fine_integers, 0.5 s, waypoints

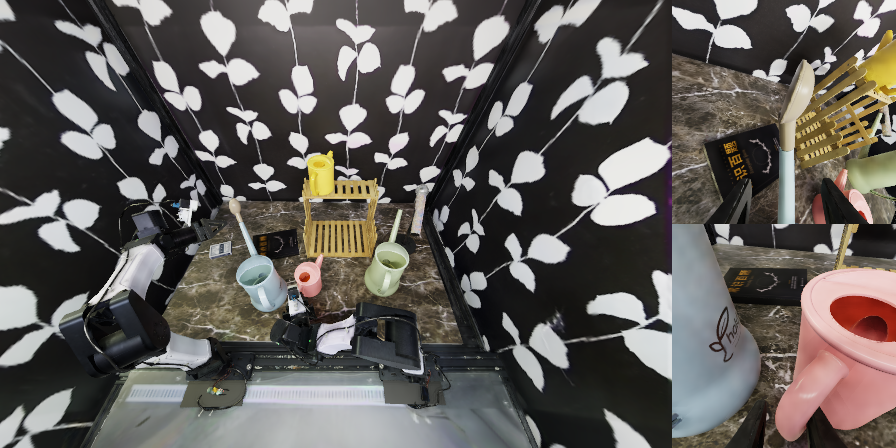R 205 80 63, 88 28 -37, 30 -95 -2, 31. L 396 350 244, 72 -60 -35, -31 -72 62, 50. Camera -55 -58 799, 64 -1 -77, 0 -100 1
20490,7974,6348,-24338,-3613,-16426,3091,39561,35042,24422,21036,207,11134,5005

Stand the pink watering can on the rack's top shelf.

20483,7678,6078,-24403,-3684,-16456,3076,39561,35042,24421,21018,190,11134,5014
